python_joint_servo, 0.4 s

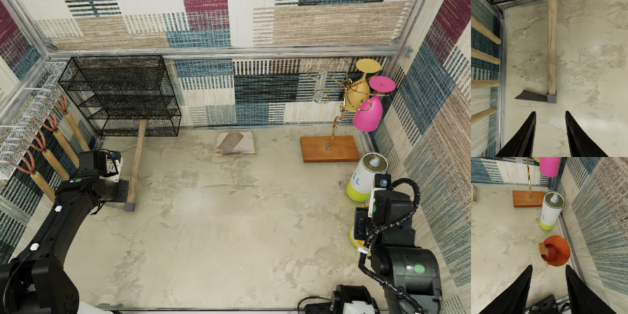R joints -9 37 60 -67 15 -2, 173 -378 263, 63 -38 -68, -33 -92 21, 50. L joints 1 90 72 -41 -3 10, 399 321 150, 50 6 -87, -11 -98 -13, 41. Camera -88 -44 906, 60 -2 -80, -10 -99 -5
right.servo_j([-0.162, 0.638, 1.047, -1.170, 0.264, -0.027])
right.gripper.move(0.050)
left.servo_j([0.017, 1.578, 1.258, -0.712, -0.051, 0.180])
left.gripper.move(0.041)

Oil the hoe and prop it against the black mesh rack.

finish()
